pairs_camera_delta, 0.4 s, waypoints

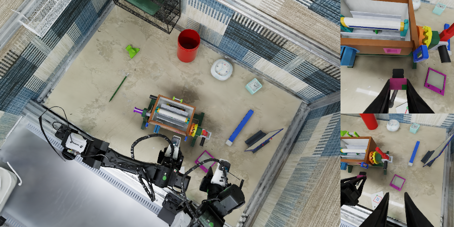R 172 224 946, 13 -50 86, 96 27 2, 32. L 21 154 1069, 26 -48 84, 95 30 -12, 30. Camera 1189, 0 -18 -98

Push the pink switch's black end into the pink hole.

R: position x=+0 y=+0 z=+0 grip=-1 | L: position x=-3 y=-25 z=+1 rotation rx=+4.2 ry=-2.0 rz=+1.1 grip=-30
